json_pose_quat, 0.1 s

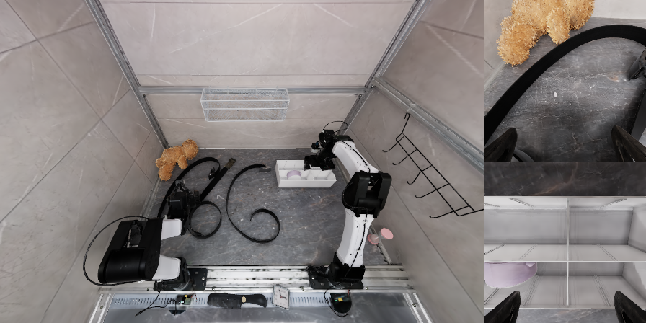R 474 -333 119, 18 0 -98, 0 -100 0, 94. L 352 356 63, 83 23 -51, 24 -97 -5, 94. Camera -50 66 798, 65 -1 -76, -1 -100 0
{"right": {"position": [0.474, -0.333, 0.119], "rotation": [0.000, -0.996, 0.002, -0.091], "gripper": 0.094}, "left": {"position": [0.352, 0.356, 0.063], "rotation": [0.082, -0.864, -0.095, -0.488], "gripper": 0.094}}

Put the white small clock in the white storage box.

{"right": {"position": [0.472, -0.322, 0.119], "rotation": [0.001, -0.996, -0.005, -0.091], "gripper": 0.095}}
